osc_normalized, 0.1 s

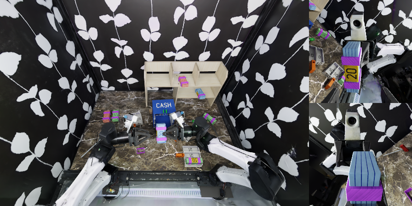R 170 0 270, -10 99 2, 68 8 -73, 26. L 151 92 292, 18 -98 -5, -67 -15 73, 56. Camera -134 55 883, 64 0 -77, 1 -100 1

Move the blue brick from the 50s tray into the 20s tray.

[-0.009, 0.020, -0.015, 0.003, 0.018, 0.006, 0.79, 0.000, 0.000, 0.000, 0.000, 0.000, 0.000, -0.21]
